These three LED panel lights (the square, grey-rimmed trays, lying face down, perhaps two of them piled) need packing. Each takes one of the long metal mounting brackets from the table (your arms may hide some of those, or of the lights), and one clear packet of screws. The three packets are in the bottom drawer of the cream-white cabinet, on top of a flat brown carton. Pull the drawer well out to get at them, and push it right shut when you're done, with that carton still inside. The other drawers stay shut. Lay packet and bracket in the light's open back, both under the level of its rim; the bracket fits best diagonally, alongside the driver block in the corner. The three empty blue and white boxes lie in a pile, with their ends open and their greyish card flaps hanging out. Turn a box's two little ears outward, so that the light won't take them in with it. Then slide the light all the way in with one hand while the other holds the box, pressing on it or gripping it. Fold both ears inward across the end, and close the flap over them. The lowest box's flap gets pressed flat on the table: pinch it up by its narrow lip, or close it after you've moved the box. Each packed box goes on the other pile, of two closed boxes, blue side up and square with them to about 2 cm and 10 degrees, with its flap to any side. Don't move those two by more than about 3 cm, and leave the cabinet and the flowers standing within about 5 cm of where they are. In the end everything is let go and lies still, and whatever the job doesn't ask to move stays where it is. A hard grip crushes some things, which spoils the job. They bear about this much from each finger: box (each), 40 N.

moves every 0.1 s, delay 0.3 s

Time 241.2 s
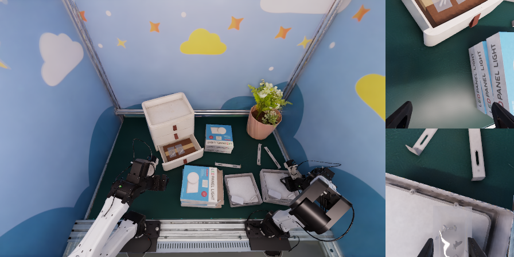C549 R633711344486583554597501524037 L466688333532581549595474481092

R500501500500500501511
R500500500500500501509
hold
hold
R501498501
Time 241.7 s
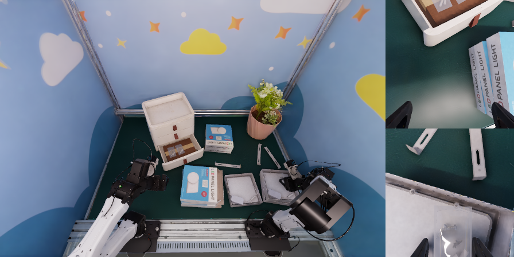C549 R633712344485583554597502524048 L466688333532581549595474481092

R498486496499500501500
R495474491498500502500
R491467496499500501500
R488465502501500499500
R475473507501501500500
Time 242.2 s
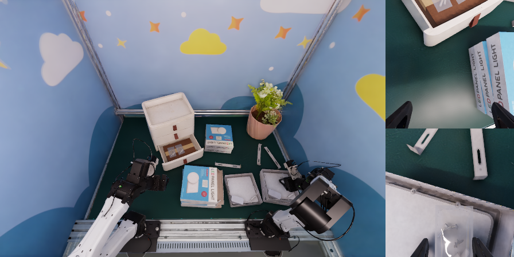C549 R633710343484583553597504523048 L466688333532581549595474481092

R464478510500502503500
R459481511499503503500
R459485508497505504500
R460490505495506503500
